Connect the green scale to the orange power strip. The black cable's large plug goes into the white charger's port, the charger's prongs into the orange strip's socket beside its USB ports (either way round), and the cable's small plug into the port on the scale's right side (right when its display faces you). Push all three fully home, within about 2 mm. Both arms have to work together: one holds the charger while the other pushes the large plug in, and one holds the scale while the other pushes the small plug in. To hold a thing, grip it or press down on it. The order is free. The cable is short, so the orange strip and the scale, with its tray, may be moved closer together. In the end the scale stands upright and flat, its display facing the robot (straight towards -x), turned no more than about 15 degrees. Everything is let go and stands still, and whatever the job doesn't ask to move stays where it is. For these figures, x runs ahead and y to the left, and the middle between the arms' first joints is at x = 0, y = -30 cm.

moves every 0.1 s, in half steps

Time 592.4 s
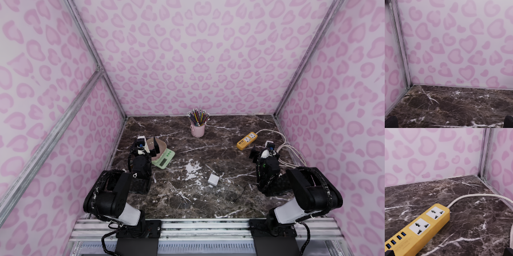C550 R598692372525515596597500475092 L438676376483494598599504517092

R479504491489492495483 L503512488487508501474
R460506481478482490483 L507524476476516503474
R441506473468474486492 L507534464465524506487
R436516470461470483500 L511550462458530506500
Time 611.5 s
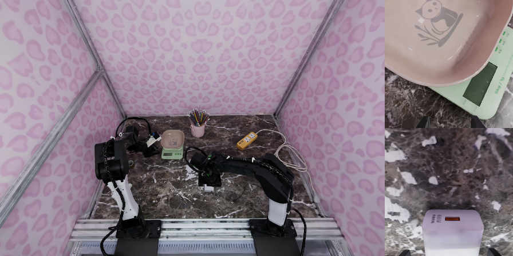C550 R521716327500600499600500500065 L448714380562574526552486416036

R505458496503400502500 L481486507504440505500
R504466498503374502500 L484486506503440507500
R500466500504358505500 L487488506503440507500
R499466502504348505500 L493488507504440508500
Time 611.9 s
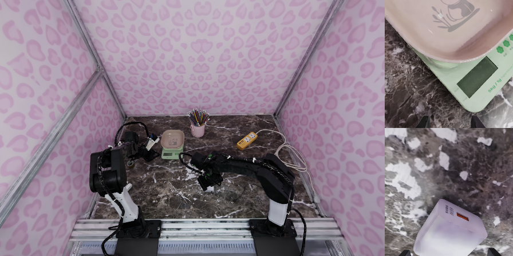C550 R522716327502600498584500554065 L448713375552576539573483434036

R499466502504344505500 L497488505506440506500
R499466502504342505500 L497488505506438506500
R498466503506340506500 L496486507506436506500
R498466503506340506500 L497484508506436506500
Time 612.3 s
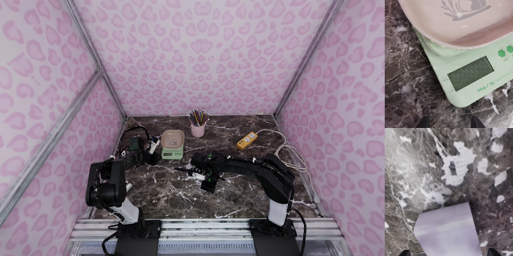C550 R523716327502600498524501597065 L450714370540578548588482456036

R511464495502374518500 L499486509504436505500
R525464488499410531500 L498486506504434505500
R538464482493438539500 L499488504504432505500
R540464483490452544500 L497488501506432506500
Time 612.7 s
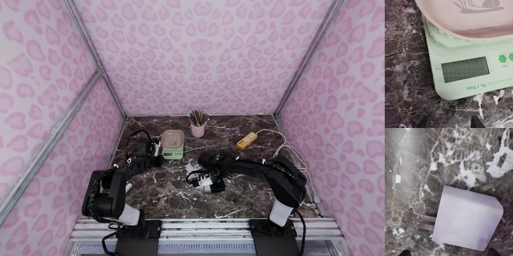C550 R529715325494600495479504598065 L455714366525581554597482481036

R531468482489458545500 L497488501506430506500
R525472476488460547500 L494486501506430506500
R525472473487460549500 L487486508508444506500
R525470473487460549500 L478486512508460506500
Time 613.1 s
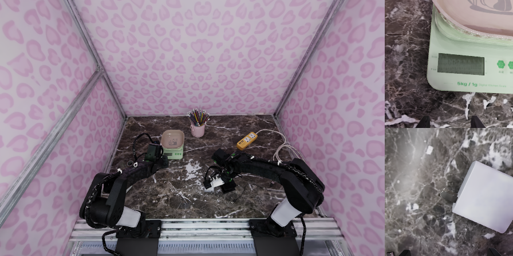C550 R536714322479597485463506593065 L458714364511582557598483505036

R526470472487460552500 L472488513508474506500
R525472469487460552500 L477488513508484506500
R540476462489466545500 L482488512508490506500
R548476457492472538500 L485490512508492506500
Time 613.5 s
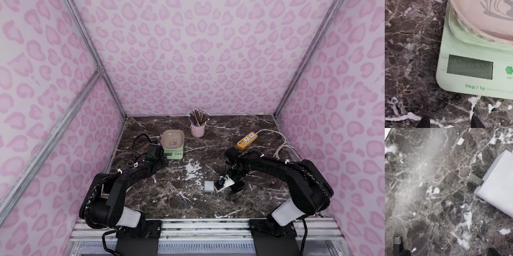C550 R543715320464590475449504586065 L456713364507582557598483512036

R542474458493478529500 L488490511508494506500
R535476461496484521500 L492490512507496504500
R532480463497490515500 L498492511506498502500
R533484464497494512500 L500494507
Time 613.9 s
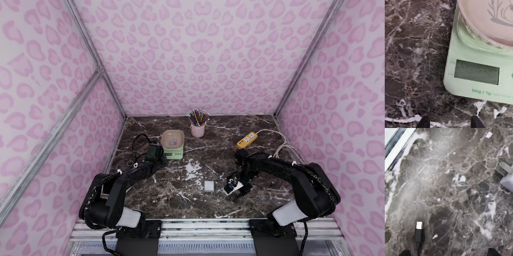C550 R550715317460587472443501582065 L455713365504580560598485514036

R530482469496496509500 L503496507
R522482474496498509500 L503498502
R518484473496498507500
R518484473496500507500
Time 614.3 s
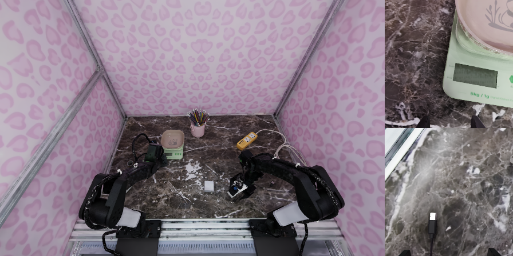C550 R554715315460587471442500581065 L455712365504579561598485514036

R517484475496500507500
R518484476496502507500
R516484477496502507500
R510482478497502505500
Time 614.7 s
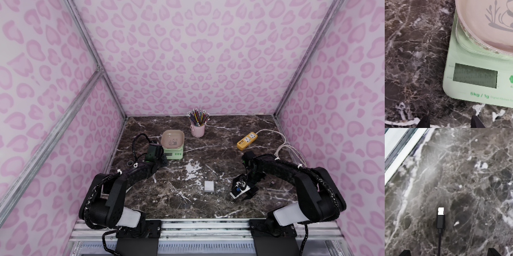C550 R557716314459586471442499581065 L455712365504579561598485514036

R506482480497500505500
R502482482495502504500
R502482482495502504500
R502482482495502504500
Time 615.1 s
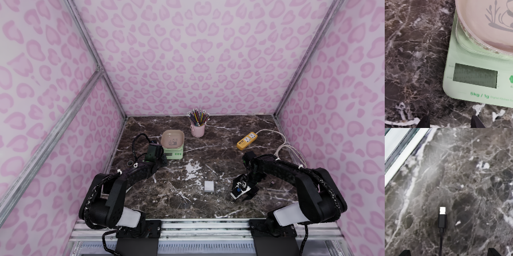C550 R557716314459586471441499581066 L455712365504579561598485514036

R502482482495502504500
R500486486495502504500
R501490488495502504500
R498496492
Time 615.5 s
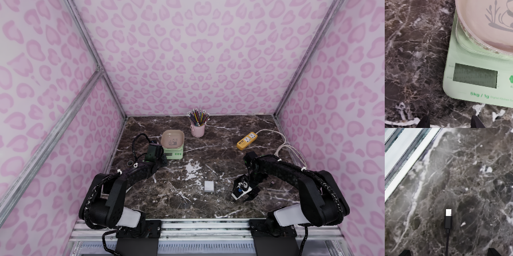C550 R557714312458586470442500581066 L455712365504579561598485514036

R498498496
hold
hold
hold
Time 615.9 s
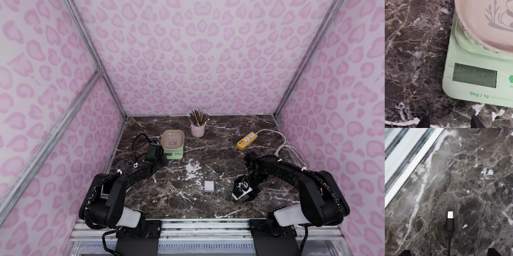C550 R557713311457585469442500581066 L455712365504580561598485514036

hold
R494514498502506501460
R489526495502510501460
R484532494502512501479
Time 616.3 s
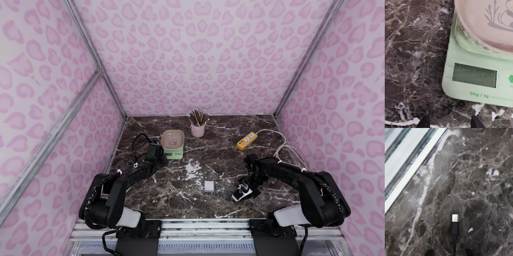C550 R557716309456584469443501582027 L455712365504580561598485514036

R485522504502510501500
R485518512504510501500
R487518513504510501500
R488522507502508501500
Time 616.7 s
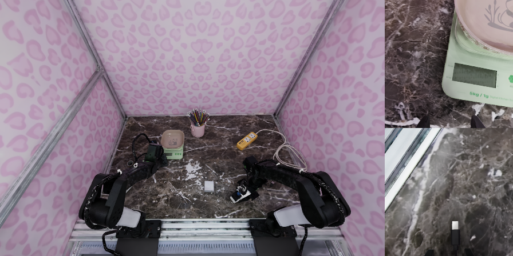C550 R556718309455585471446500584026 L455712365504580561598485514036

R488520507502506501500
R489520509
R492522509
R493522507
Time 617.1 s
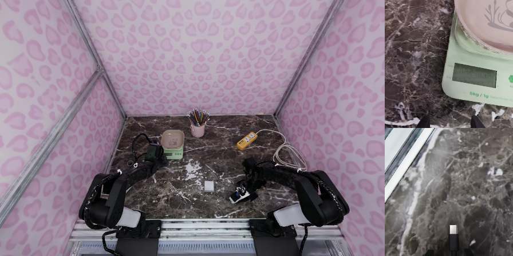C550 R555721309454584472447499585026 L455712365504580561598485514036

R496516507
R496510507
R494508506
R495508504
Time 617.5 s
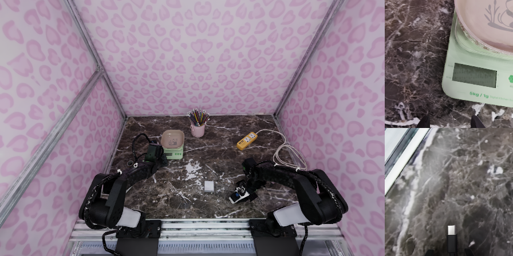C550 R555722310454585473448499585026 L455712365504580561598485514036

R495508504
R496506502
hold
hold
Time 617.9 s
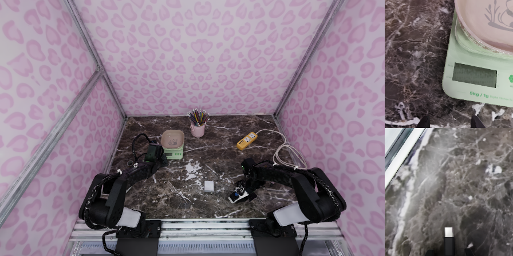C550 R555723310454585473448499586026 L455712365504580560598485514036

hold
hold
hold
R501500498500500500474
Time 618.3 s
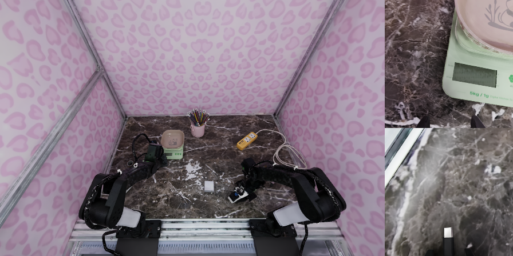C550 R555723310454585473448499586018 L455712365504580560598485514036

R501500498500500500474
R501500498500500500491
R500500500500500500492
R500498500500500500492
R500498500500500500492
L499508519500498500500
L502514537500496500500
R500472507 L503520553500494500500
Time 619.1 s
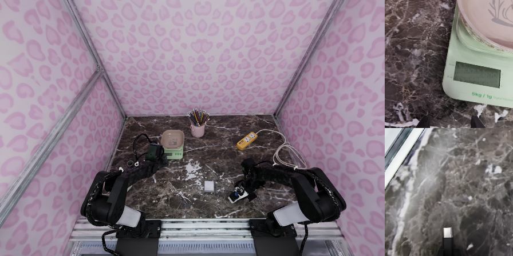C550 R555723310454585473448500586009 L455715366503581558598486514036

R501446513 L505516568506492499500
R496438543502504501492 L503506564508492498500
R493444568502506501492 L501504553510492499500
R497466555500506500492 L498498539510492499500
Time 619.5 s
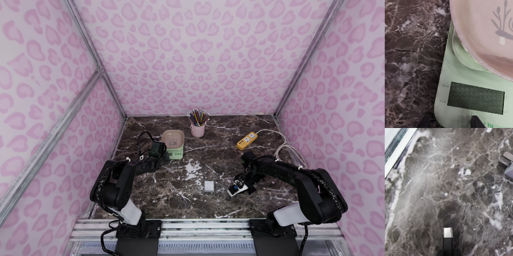C550 R553715317453585475450498587009 L456718372503581558598485516036

R497484558497508498492 L495500533507494500500
R496492564497508498492 L496500528507494500500
R493492587498510499492 L496504528506496502500
R492492595500512500492 L494504523506496502500
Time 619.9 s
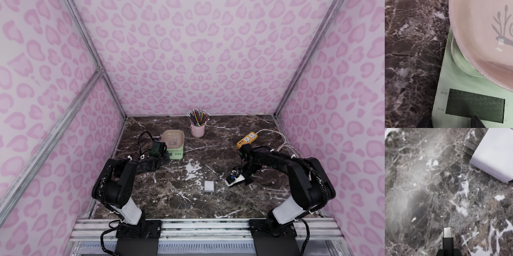C550 R551714328453585475453499588009 L457719373503580559597484516036

R492492595500514500492 L494504520
R491492593500514500492 L494508513501496503500
R491492593500514500492 L492510509
R491492593498516499492 L493512507498496503500
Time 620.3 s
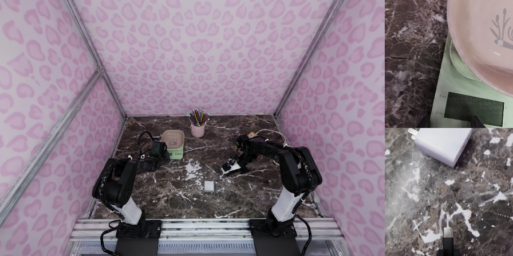C550 R549714343451585479458498591009 L457719374503580560597484516036

R492494591497516501492 L491514506498496503500
R491496590497516501492 L491514506498496503500
R486496589497516501492 L491514506498496503500
R488496576497514501492 L492514504496496502500
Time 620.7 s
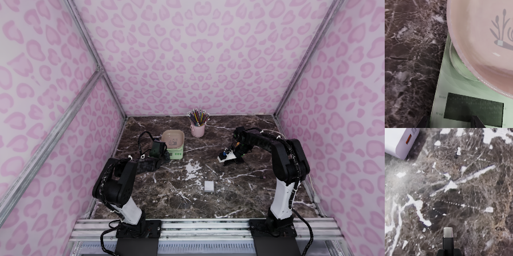C550 R546713357450585483464498593009 L457719374503580560597483516036

R481496576497516501492 L492514504496496502500
R475498574496518499492 L492514502495496504500
R477498559497514501492 L492514497495498504500
R468500556497516501492 L491514492495498504500
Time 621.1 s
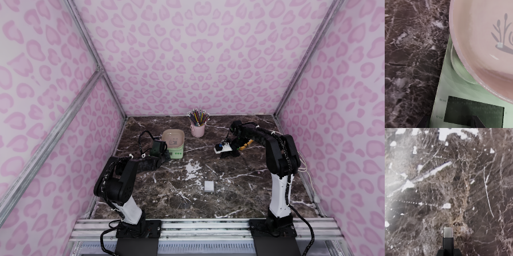C550 R543713368448584486471498596009 L457719376503579561597483517036

R452502554496518499492 L492514490495498504500
R442502562497520501492 L492514490495498504500
R430506554497522501492 L492514490493498503500
R425508544500524500492 L492514490493500503500
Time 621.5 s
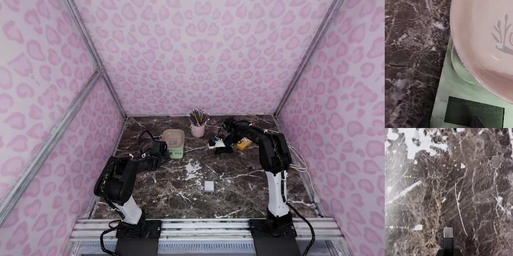C550 R534714374448584488479501598009 L457719376503579561597483518036

R420506541500526500492 L493512488493500503500
R413506541503526499492 L493512488493500503500
R412508542504528501492 L495512489493500503500
R413510541506530499492 L495510489
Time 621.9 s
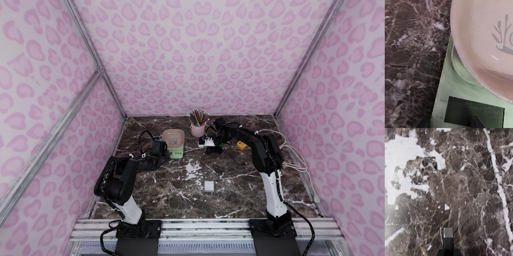C550 R520715376446584491488503599009 L457719376503579561597483518036

R413514541506528499492 L494510491
R414514543508526498492 L494510491
R433510542508520498492 L495510489
R443510539508516498492 L495510489
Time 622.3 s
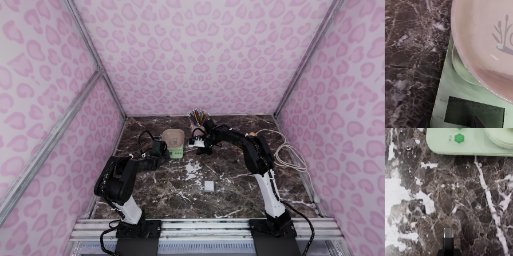C550 R507718377447584494496505600009 L457719376502579561597483518036

R451508537510512499492 L495510489
R455508535510508499492 L495510489
R466506530510506499492 L495510489
R471506529510506499492 L495510489
